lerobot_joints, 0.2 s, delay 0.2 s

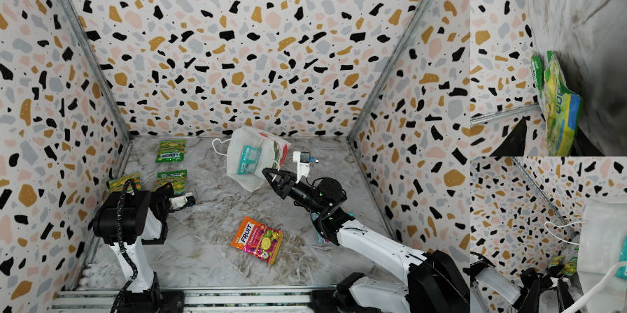R joints 28 70 34 42 -25 44, 304 -54 311, 58 81 10, 66 -39 -65, 19. L joints 1 110 22 69 2 91, 406 306 57, 94 -2 -33, -33 0 -94, 41. Camera -126 62 895, 64 -2 -76, -1 -100 2
{"right_j1.pos": 28.4, "right_j2.pos": 69.7, "right_j3.pos": 34.0, "right_j4.pos": 42.3, "right_j5.pos": -25.4, "right_j6.pos": 43.7, "right_grip.pos": 20, "left_j1.pos": 1.2, "left_j2.pos": 110.1, "left_j3.pos": 21.6, "left_j4.pos": 69.4, "left_j5.pos": 2.2, "left_j6.pos": 90.9, "left_grip.pos": 44}

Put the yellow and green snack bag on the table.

{"right_j1.pos": 28.4, "right_j2.pos": 70.0, "right_j3.pos": 33.9, "right_j4.pos": 42.1, "right_j5.pos": -25.3, "right_j6.pos": 45.0, "right_grip.pos": 18, "left_j1.pos": 1.5, "left_j2.pos": 105.4, "left_j3.pos": 13.0, "left_j4.pos": 72.6, "left_j5.pos": 2.4, "left_j6.pos": 91.4, "left_grip.pos": 45}
